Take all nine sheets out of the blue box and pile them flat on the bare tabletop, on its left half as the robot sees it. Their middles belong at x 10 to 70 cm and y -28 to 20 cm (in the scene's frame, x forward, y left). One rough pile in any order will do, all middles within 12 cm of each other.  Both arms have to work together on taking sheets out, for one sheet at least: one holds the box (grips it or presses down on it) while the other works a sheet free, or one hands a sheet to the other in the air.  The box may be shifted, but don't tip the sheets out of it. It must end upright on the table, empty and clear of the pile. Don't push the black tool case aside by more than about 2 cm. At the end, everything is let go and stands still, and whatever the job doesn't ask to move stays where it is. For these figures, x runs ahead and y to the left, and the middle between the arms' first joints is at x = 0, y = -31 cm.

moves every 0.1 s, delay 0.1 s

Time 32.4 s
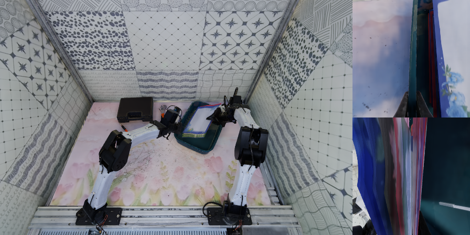C552 R551691400432564536556577469016 L505710397541571557589481460008

R519422474506497516500
R509446478502497513500
R500469480499497509500
R493486483497498506500
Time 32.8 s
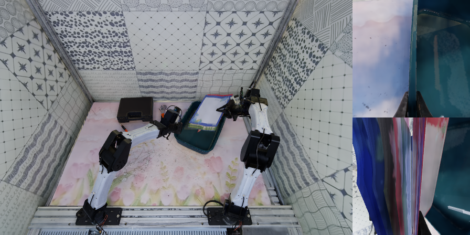C552 R559673397426554540548584475016 L505710397541571557589481460008

R490491487498498504500
R492491490499498503500
R492491491499498503500
R493492492
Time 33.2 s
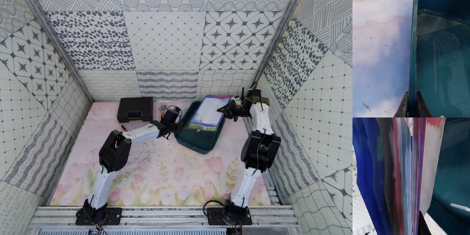C552 R558673395424553538546585474016 L505710397541571557589481460008

R496494495
R498497497
hold
R501502500
